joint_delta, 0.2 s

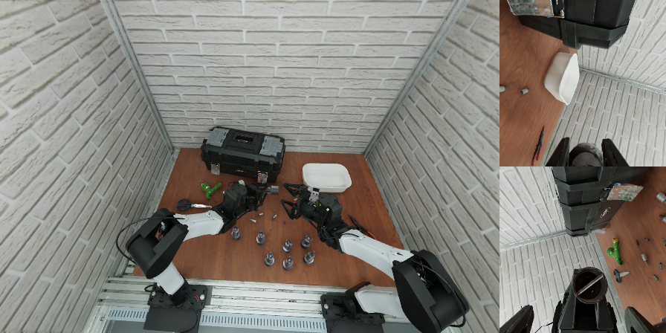R joints 27 78 32 34 -20 99, 336 -71 198, 67 72 -20, -30 1 -95, 81. L joints -37 95 44 36 4 -100, 372 6 176, 72 -65 -25, 32 -1 95, 25. Camera -93 37 870, 64 5 -77, 6 -100 -1

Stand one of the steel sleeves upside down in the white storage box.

R500500499504502497499 L501496500508501502475
